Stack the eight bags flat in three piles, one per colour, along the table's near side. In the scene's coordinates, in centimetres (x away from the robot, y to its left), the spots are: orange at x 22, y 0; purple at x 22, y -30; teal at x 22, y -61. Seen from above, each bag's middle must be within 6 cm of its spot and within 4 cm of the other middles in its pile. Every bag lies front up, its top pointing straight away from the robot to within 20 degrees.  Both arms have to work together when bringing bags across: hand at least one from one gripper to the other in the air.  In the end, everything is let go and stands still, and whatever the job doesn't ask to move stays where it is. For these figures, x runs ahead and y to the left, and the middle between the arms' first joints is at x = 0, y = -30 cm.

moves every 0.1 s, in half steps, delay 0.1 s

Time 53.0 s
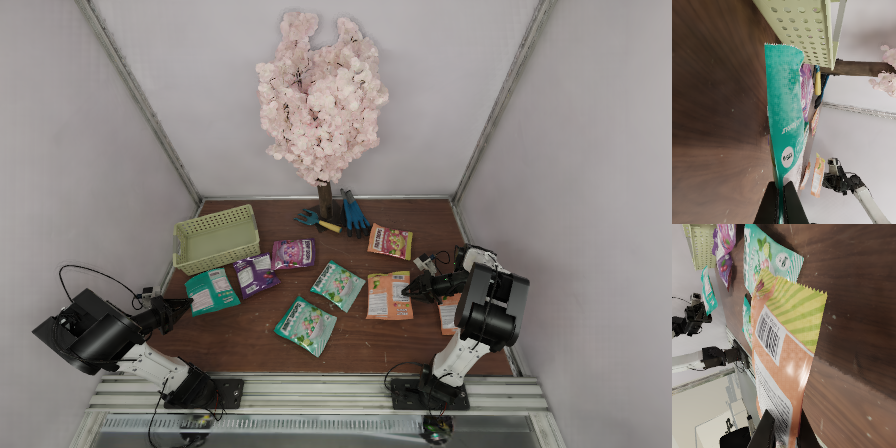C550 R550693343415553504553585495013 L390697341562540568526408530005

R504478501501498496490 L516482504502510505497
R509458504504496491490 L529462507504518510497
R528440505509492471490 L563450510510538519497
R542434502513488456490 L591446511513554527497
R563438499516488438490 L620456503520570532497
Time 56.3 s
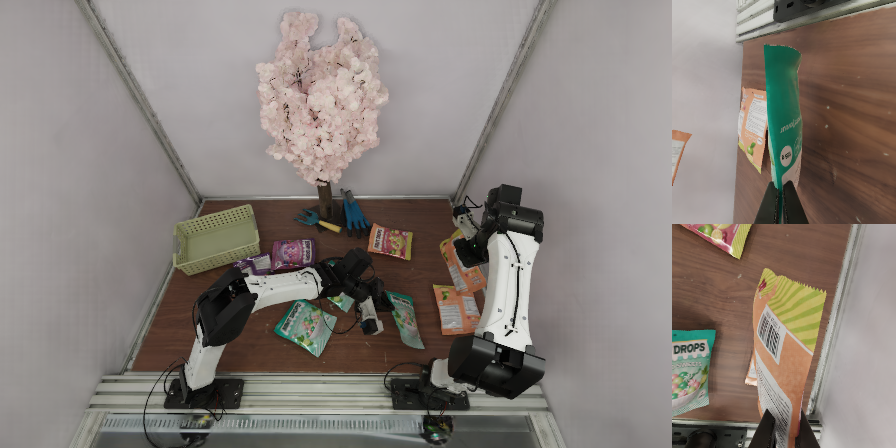C550 R587653349512595530596482520012 L543693331581555478442581491004

L542482534532498474497
L529480529523496481497
L524486525517496483497
L521488522514496486497
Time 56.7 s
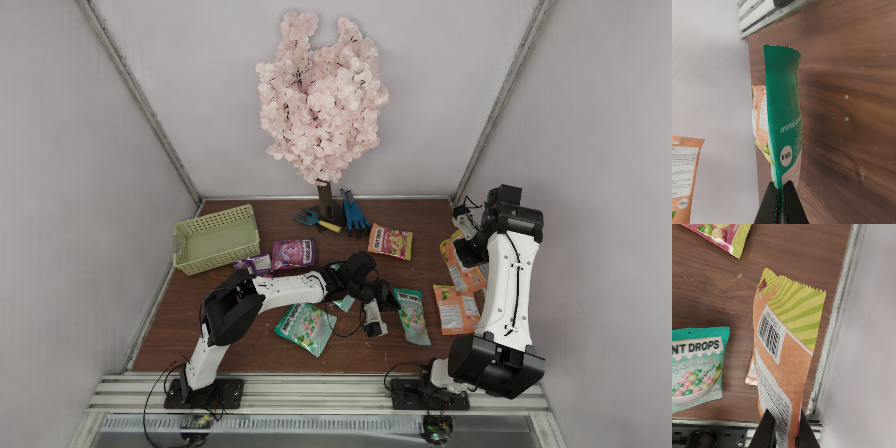C550 R587653349512595530596482520012 L546693333584551481448585502004

L520490521512496487497
L519492518511496489497
L514492514508496490497
L511488511507498492497
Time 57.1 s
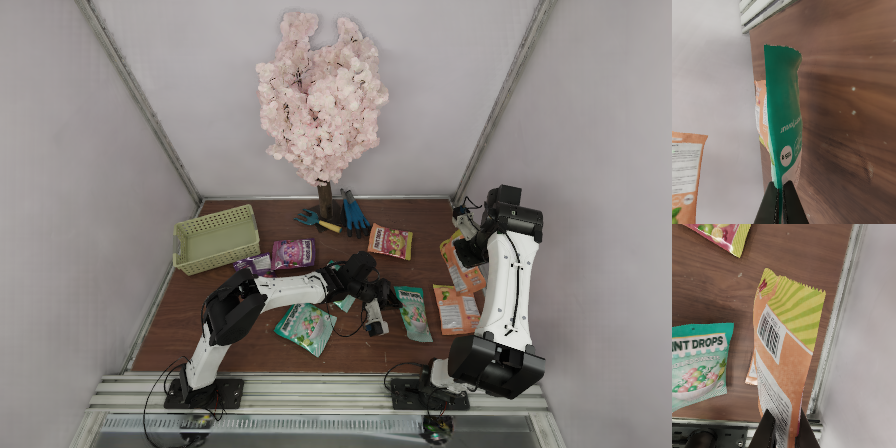C550 R587654349512595530596482520012 L548693334585550484450587504004

L507486505505500493497
L504492501
L502496501
hold
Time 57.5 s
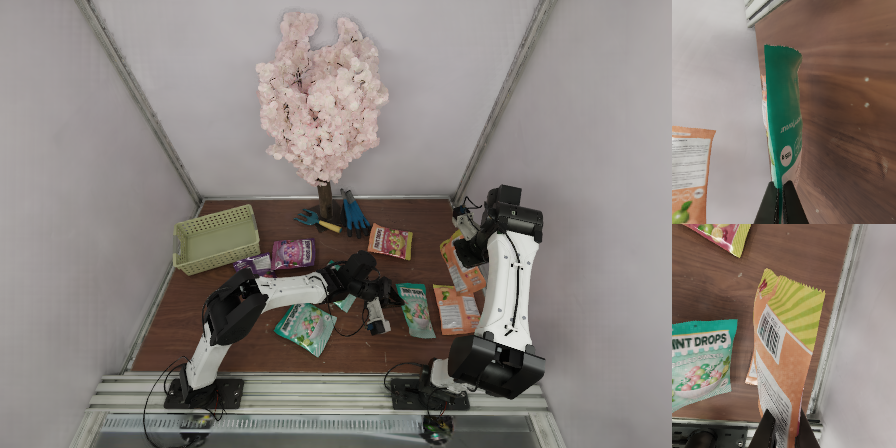C550 R587654349512595530596482520012 L549691336587547486453588506004

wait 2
L500508494497498501497
L501516487
L500526489
L497536490
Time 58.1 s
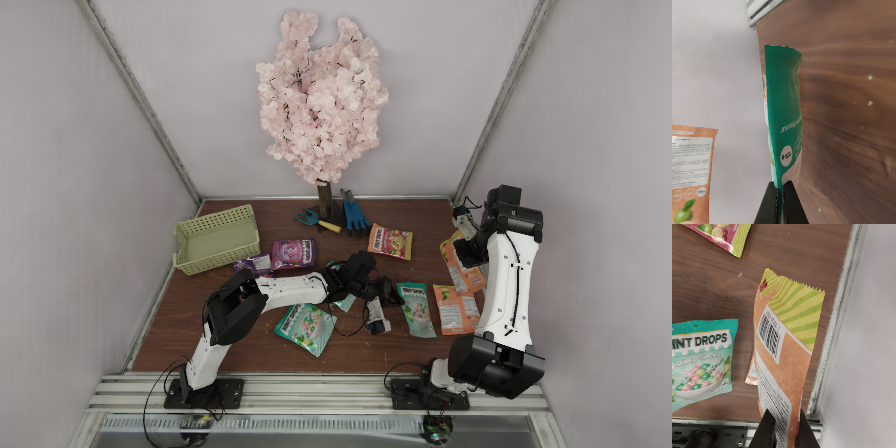C550 R587654349512595530596482520012 L549691336588546487454589507004

L495544491
L496546494
L491550496
L486552497
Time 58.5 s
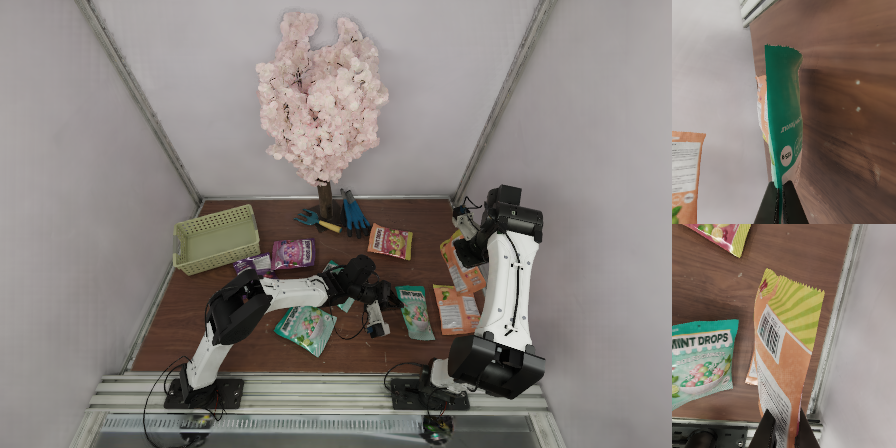C550 R587654349512595530596482520012 L549696335587547487454588507004

L482556497
L480566496496498505497
L478576495495498507497
L475588497494498510497
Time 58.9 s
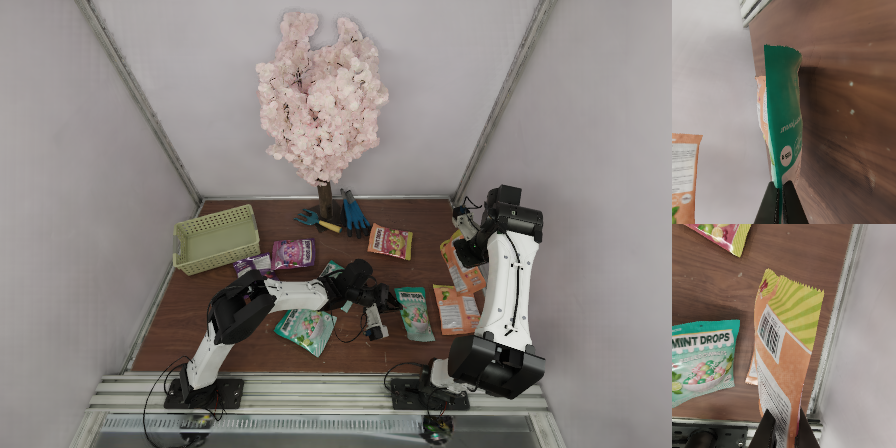C550 R587654349512595530596482520012 L549698335590543487458590509004

L471598497492496514497
L469604496491496518497
L472596495490496520514
L474586494489496522500
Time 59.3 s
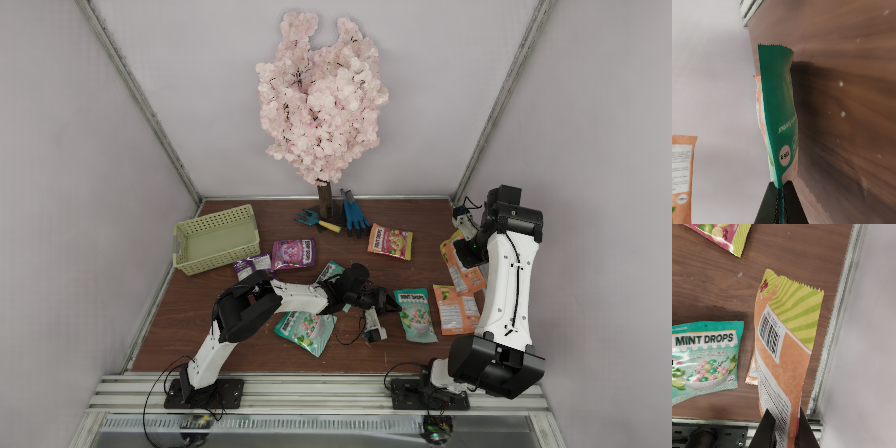C550 R587654349512595530596482520012 L549702335591539488462592511005

L477576493489496522506
L483554495491496516500
L482540497493496512506
L480540496494496510508
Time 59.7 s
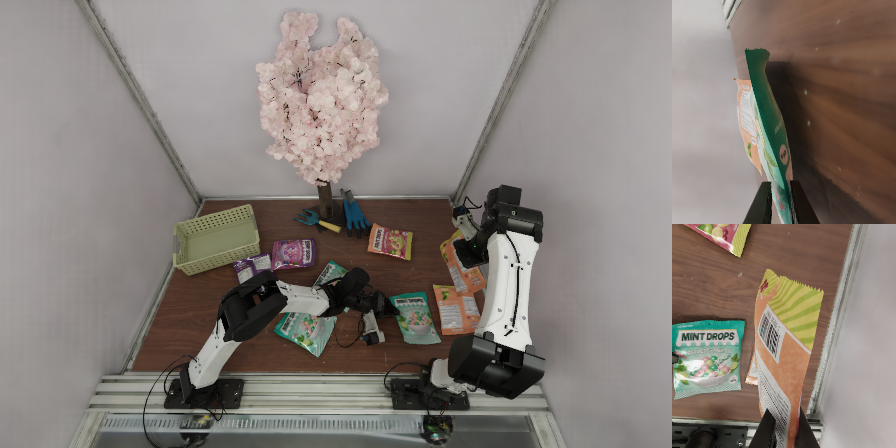C550 R587654349512595530596482520012 L548709335589543487458590508015

L473538498494496510505
L466538499494498510500
L456532502494498510500
L448524507496498509500
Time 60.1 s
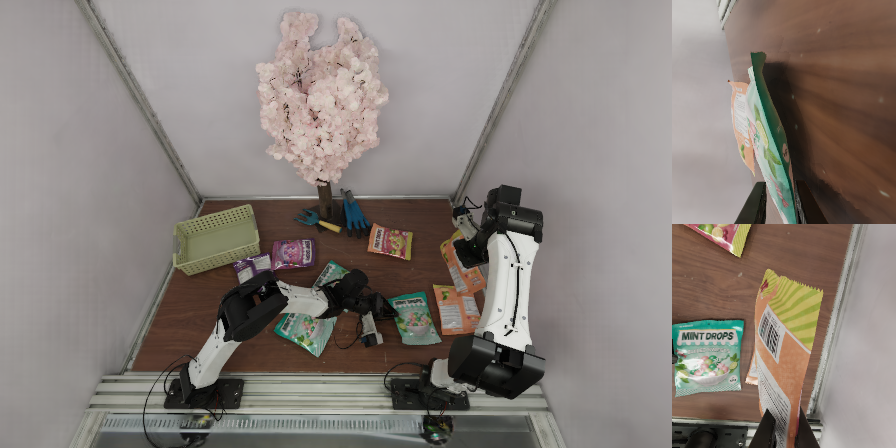C550 R587654349512595530596482520012 L546711334589544487456590507020

L444508505497498507500
L445486504
L455444499497500503505
L467414497497500503505
